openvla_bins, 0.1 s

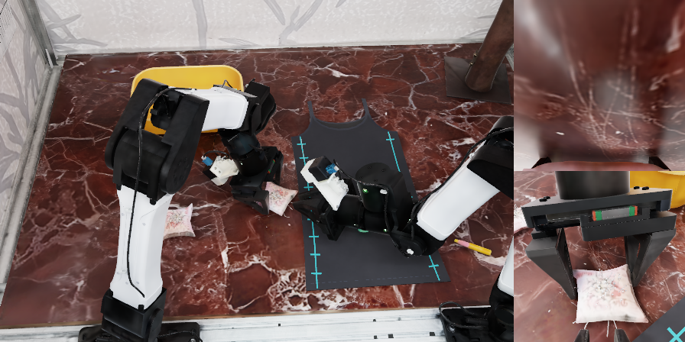R 86 59 1006, -78 -12 62, 52 -67 53, 19. L 24 48 1058, 35 67 66, 35 -74 57, 64. Camera 883, 0 -61 -79

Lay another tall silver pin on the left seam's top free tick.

128 128 128 128 128 128 52 128 128 128 128 128 128 114
